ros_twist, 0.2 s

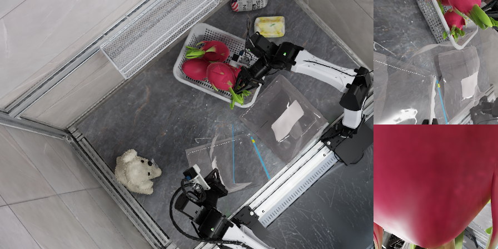R 400 -26 206, -1 83 -56, -41 -51 -76, 17. L 233 235 241, 42 -70 -58, -19 -69 70, 2. Camera 305 304 1351, 11 -9 -99, -65 -76 0

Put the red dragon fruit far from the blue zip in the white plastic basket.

right_twist: {linear: {x: 0.026, y: -0.018, z: -0.044}, angular: {x: 0.05, y: 0.12, z: 0.00}}
right_gripper: {position: 0.010}
left_twist: {linear: {x: -0.051, y: -0.091, z: -0.050}, angular: {x: 0.38, y: -0.20, z: -0.06}}
left_gripper: {position: 0.000}
